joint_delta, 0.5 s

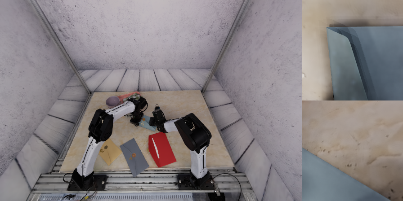R joints 31 115 55 14 0 31, 411 -68 16, 60 34 -72, 11 -93 -34, 0. L joints -34 138 113 -64 0 -101, 390 51 18, 1 1 -100, 93 -37 1, 49. Camera -61 -59 802, 66 0 -75, 0 -100 -1

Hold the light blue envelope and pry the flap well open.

R500504500486500500500 L500483489515504499499
